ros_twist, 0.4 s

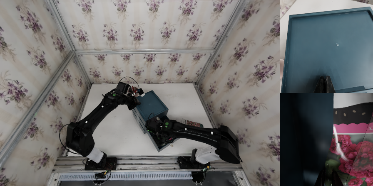R 116 -79 95, 6 4 -100, 49 -87 -1, 9. L 329 53 233, 27 -68 -68, -93 -36 -1, 0. Camera -133 49 889, 65 0 -76, -1 -100 0

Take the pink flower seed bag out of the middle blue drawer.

right_twist: {linear: {x: -0.004, y: -0.018, z: 0.156}, angular: {x: 0.10, y: -0.36, z: 0.01}}
right_gripper: {position: 0.000}
left_twist: {linear: {x: -0.001, y: 0.003, z: 0.124}, angular: {x: 0.03, y: 0.04, z: 0.00}}
left_gripper: {position: 0.000}
